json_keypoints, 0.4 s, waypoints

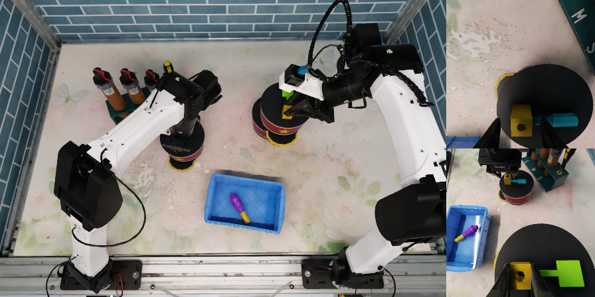R 352 -159 237, 6 71 -70, 100 -9 0, 22. L 331 114 101, 3 23 -97, 99 -16 -1, 44. Camera 10 -12 845, 37 1 -93, 0 -100 -1
{"right": {"points": [344.7, -244.9, 320.7, 331.0, -157.6, 236.8, 372.6, -161.1, 236.7]}, "left": {"points": [326.6, 86.5, 217.5, 362.3, 108.7, 100.6, 298.7, 119.3, 101.0]}}

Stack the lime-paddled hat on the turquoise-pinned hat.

{"right": {"points": [344.4, -242.2, 321.1, 336.5, -155.6, 237.0, 367.6, -158.3, 237.0]}, "left": {"points": [328.1, 98.0, 272.7, 365.2, 119.7, 156.1, 301.3, 130.2, 155.7]}}
